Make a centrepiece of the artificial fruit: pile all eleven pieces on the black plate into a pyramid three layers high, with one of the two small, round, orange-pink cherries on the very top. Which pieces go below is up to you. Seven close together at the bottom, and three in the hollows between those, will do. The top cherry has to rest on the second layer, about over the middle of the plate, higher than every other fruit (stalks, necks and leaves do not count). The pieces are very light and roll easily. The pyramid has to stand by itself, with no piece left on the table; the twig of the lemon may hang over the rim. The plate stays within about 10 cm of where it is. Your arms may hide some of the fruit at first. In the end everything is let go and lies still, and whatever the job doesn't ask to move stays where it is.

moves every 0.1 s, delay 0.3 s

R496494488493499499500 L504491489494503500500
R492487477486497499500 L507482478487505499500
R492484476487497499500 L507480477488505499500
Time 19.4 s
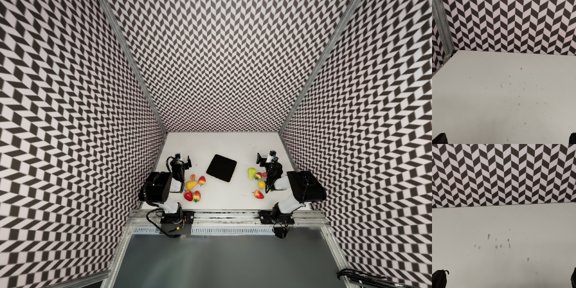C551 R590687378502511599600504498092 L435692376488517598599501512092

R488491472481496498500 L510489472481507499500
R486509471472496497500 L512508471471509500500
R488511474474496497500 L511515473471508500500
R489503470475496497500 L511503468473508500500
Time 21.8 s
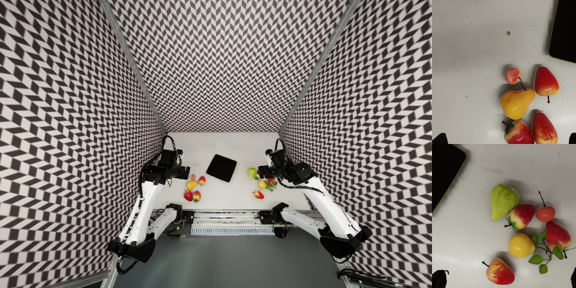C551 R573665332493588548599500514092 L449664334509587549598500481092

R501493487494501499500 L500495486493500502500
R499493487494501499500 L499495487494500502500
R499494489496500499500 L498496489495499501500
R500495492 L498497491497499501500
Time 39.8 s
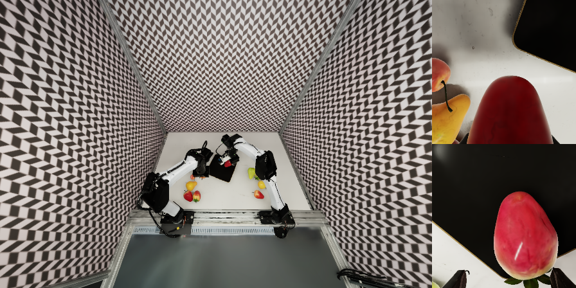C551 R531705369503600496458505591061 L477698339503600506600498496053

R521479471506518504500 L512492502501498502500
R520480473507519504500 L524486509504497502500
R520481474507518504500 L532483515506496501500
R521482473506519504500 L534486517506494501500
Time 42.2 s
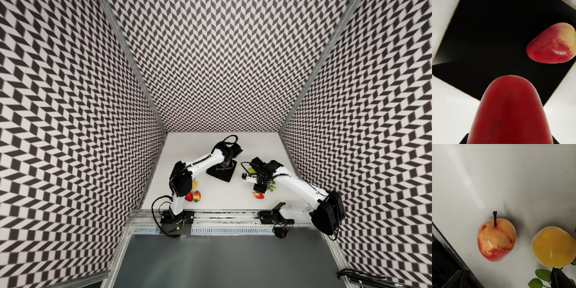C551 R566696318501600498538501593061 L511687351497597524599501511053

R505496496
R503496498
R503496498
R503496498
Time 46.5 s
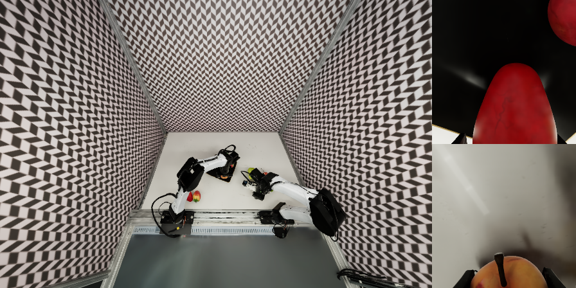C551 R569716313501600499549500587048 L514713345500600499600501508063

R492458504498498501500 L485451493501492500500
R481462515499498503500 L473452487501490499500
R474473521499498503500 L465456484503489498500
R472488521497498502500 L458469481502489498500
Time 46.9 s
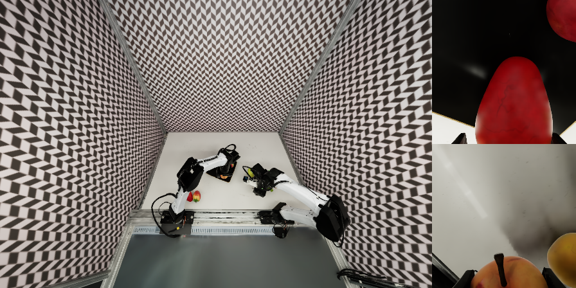C551 R567703315498600503549498587048 L513710344498600498600502508063

R481496513497499501500 L468483484500491500500
R478493517499499503500 L471488485501492500506
R474490522501500504500 L470489485501492499506
R466488529501499505500 L463487481502491498500
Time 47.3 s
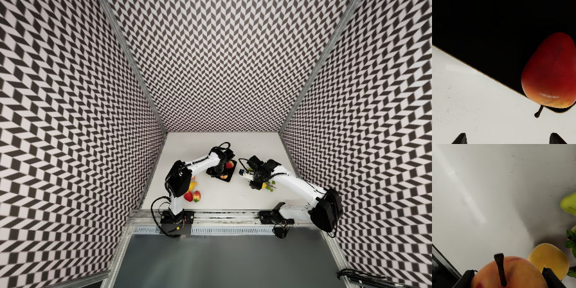C551 R559695323495600504546499589048 L502700340499600499599501517063

R474492521501500504500 L475484490504492497500
R474493522501500504500 L476485490504492497500
R472493523501500504500 L474488488503492498500
R466491530501500504500 L463490483502490499500
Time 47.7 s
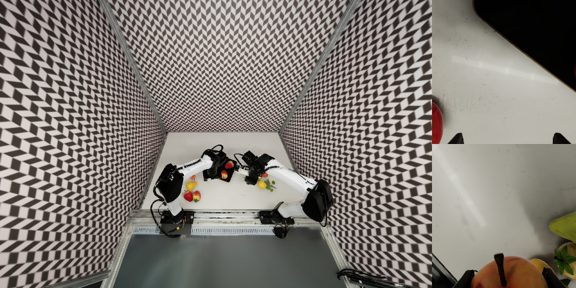C551 R552693330493600503545500589048 L491700334497600497597504523068

R474494522501500504500 L473489488503492498500
R474496522501500504500 L473489487503493498500
R473496523501500504500 L470491485502493499500
R465495530501500504500 L461493481501491499500
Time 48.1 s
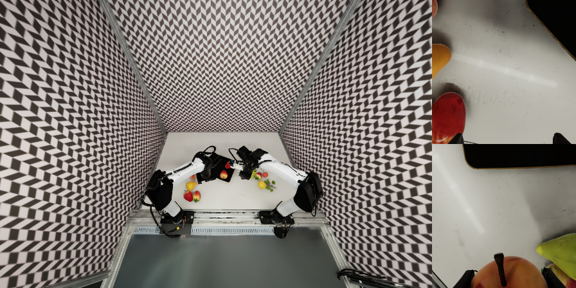C551 R544691337490599505544500590048 L482698330498600498595502530068

R474497521501500504500 L472491486501493499500
R474498521500500504500 L472492484501495499500
R473498522500500504500 L470493482500495500500
R467497528501500504500 L464495478500494500500
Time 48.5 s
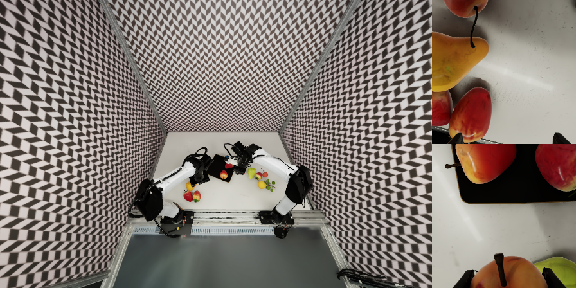C551 R537689344488599506543500590048 L474698326499600499593501537068

R474499520500500503500 L471493482500496500500
R479500515499500502500 L476494484500498500500
R482500513499500502500 L479495486500499500500
R482500514 L480496486500498500500
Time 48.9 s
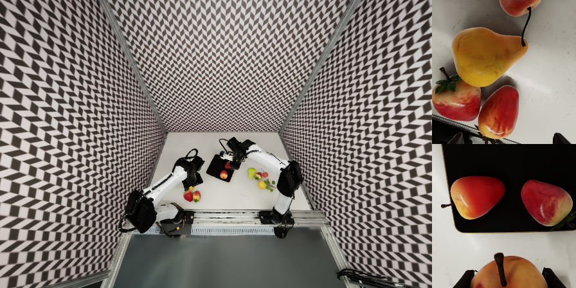C551 R529688353484598508543499591048 L464697322500600500590500544068

R484502511499500502500 L482495487
R487502508 L486496489500499500500
R489502506 L488497490
R489501506 L490497490
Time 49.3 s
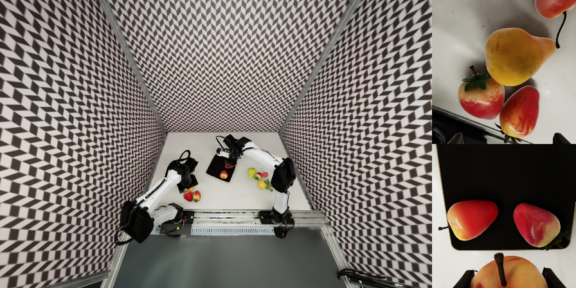C551 R522688359482598510542499591048 L456696319500600500588500548068

R490502505498500501500 L490496491500500500500
R490503505 L490496491
R491504505498500501500 L491496492500499500500
R493504503 L494497493
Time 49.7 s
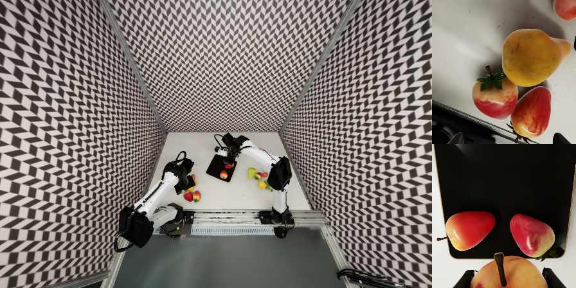C551 R519687361481598510541499591048 L452696317500600500587500550068

R495504501 L496497494
R496503500 L498497495
R496503500 L498497495
R496503500 L498497496
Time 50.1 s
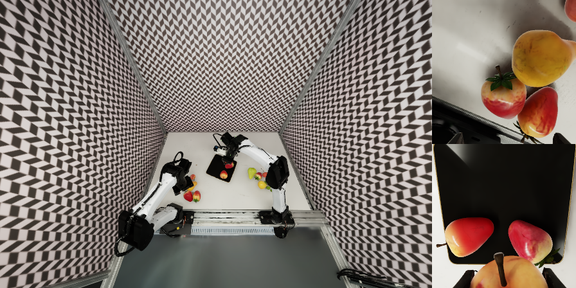C551 R518687363480597510541499591048 L450696316500600500586500551068

R496503500 L499497496
R497503500 L499498497
R498502500 L499499497
hold
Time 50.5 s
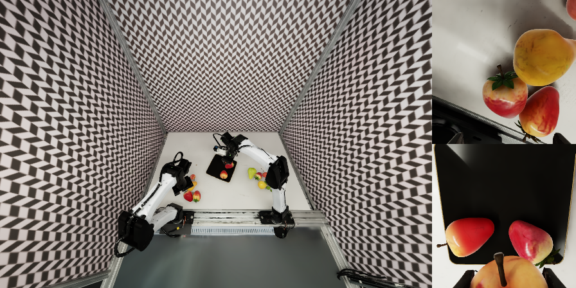C551 R517687363480597510541499591048 L450695315500600500586500551068

hold
hold
hold
hold
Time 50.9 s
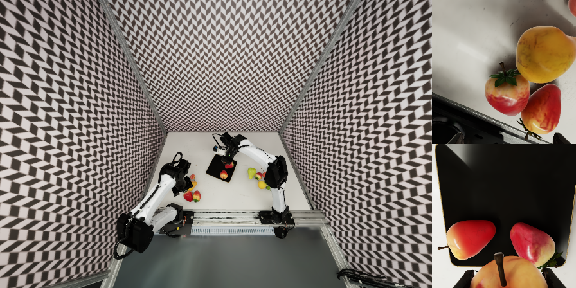C551 R517688363480598509541501591048 L450695314500600500586500551068

R488506506501501500500
R475512511502502499500
R465519516503502499500
R475517513503502498500
R478517515504504497500
R477515519505505497500
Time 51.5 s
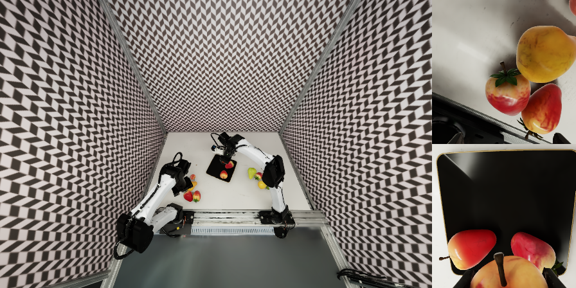C551 R512689365479597509542501591048 L450695314500600500586500551068

R470517523507505498500
R480517515504504497500
R488527509502504495500
R493532510501504494500
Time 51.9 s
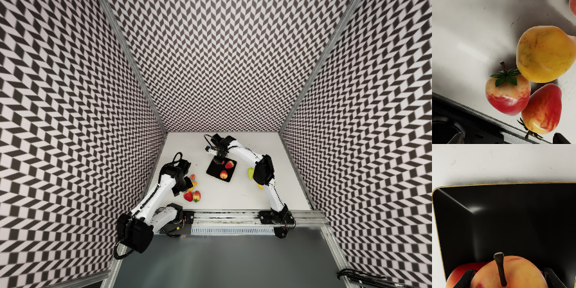C551 R501695369480597512543498590048 L450695314500600500586500551068

R494532512502504495500
R496531509501502495500
R500527506501502496500
R500518507502501498500
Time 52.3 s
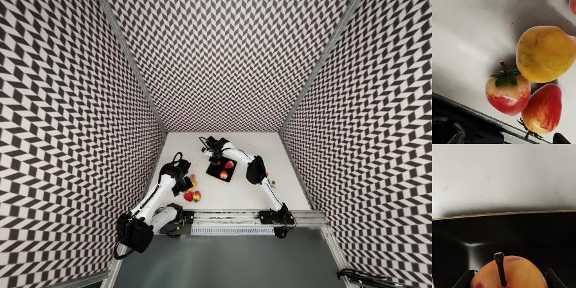C551 R495703371483598512545497589048 L450695314500600500586500551068

R500514508503501499500
R501513506503501499500
R503516505502501498500
R504515503501501497500
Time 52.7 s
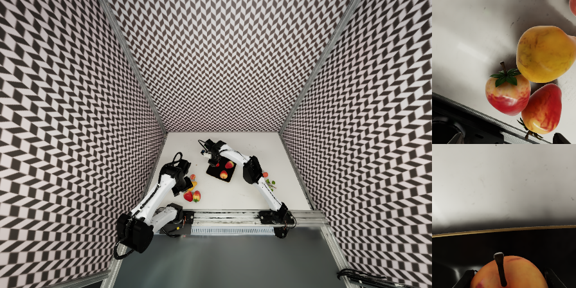C551 R494711372486598511546497589048 L450695314500600500586500551068

R504511504
R504509504
R504508504
R504508504502500498514
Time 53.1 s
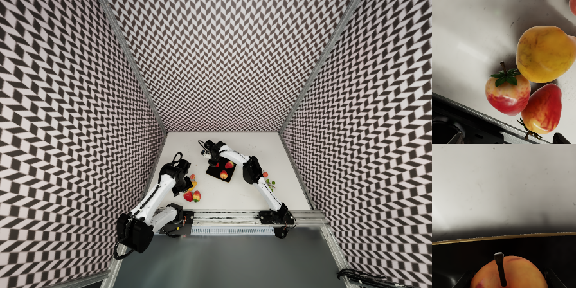C551 R494713372485598511546497589048 L450695314500600500586500551068

R504508504502500498509
R504508503
R503505502
R502502502
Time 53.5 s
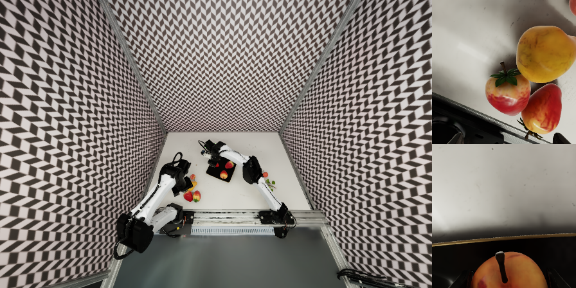C551 R494713372486598512546496589056 L450695314500600500586500551068

R501501501
hold
R501489500
R501479500
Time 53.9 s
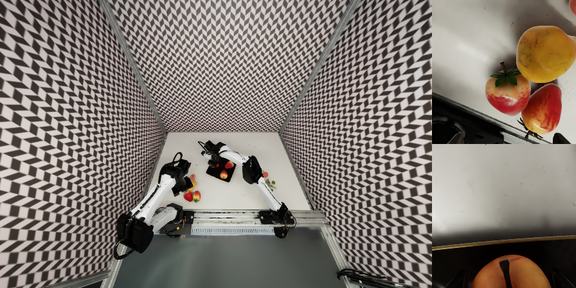C551 R495715373487598513547495588058 L450695314500600500586500551068

R503462500501505503500
R505448499503509507500
R522455494501512505500
R535454492500514504500
R539455494501514504500
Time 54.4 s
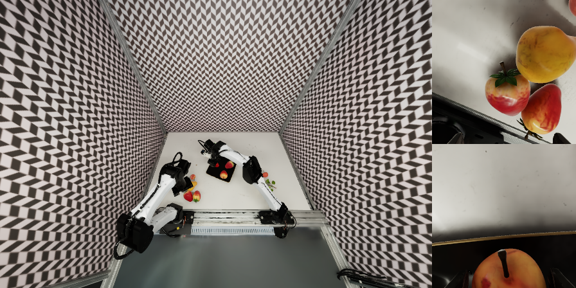C551 R494712373487598513547495588058 L450695314500600500586500551068

R541462499501514504500
R543470499500513503500
R543476496500513503500
R528478497501509503500
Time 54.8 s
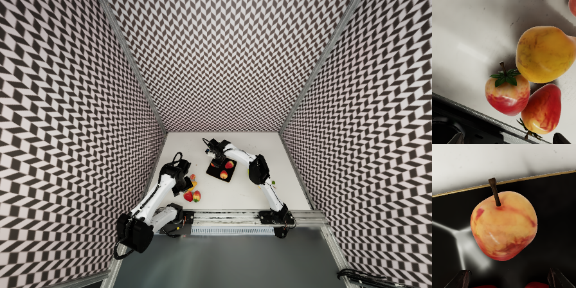C551 R503706368489599511555497584058 L450695314500600500586500551068

R527476497501509504500
R529475497501509504500
R539477492500511503500
R529476495501509503500
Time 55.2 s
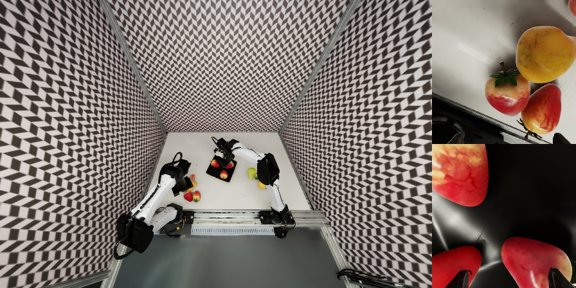C551 R518704367493599508565498576058 L450695314500600500586500551068

R529476497501509504500
R530478495500509503500
R539481489498510502500
R529480492499508503500
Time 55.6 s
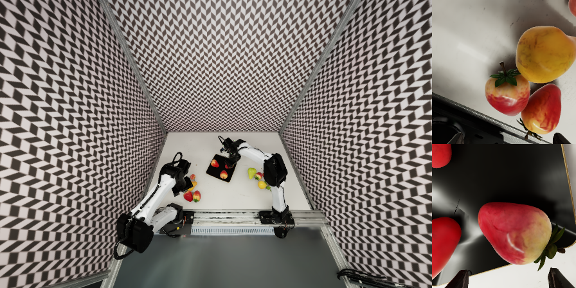C551 R529703365495600507571499570058 L450695314500600500586500551068

R531480492500509503500
R533481490500509503500
R540482486499510502500
R528482491500508503500
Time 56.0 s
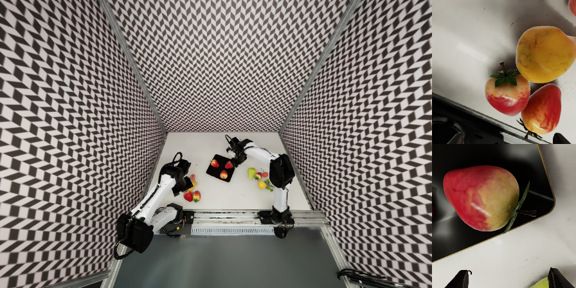C551 R539702363497600505577499564058 L450695314500600500586500551068

R529482492501508503500
R532484490500508502500
R540486486499509502500
R530484491501507502500
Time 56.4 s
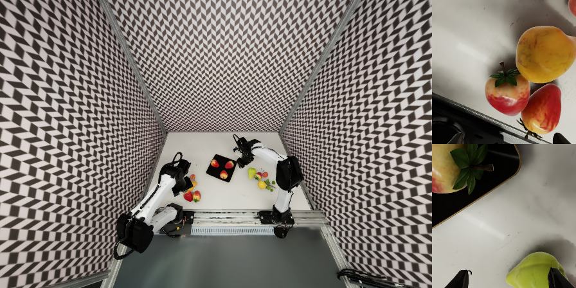C551 R550701361498600503582500557058 L450695314500600500586500551068

R530484490501507502500
R531485489501506502500
R539487486500507501500
R531487490500506502500
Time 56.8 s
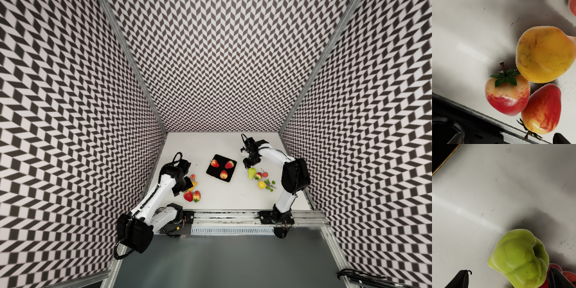C551 R561700358499600502588500548058 L450695314500600500586500551068

R530487489500505501500
R532487487500505501500
R536488484499506501500
R530487487500506501500
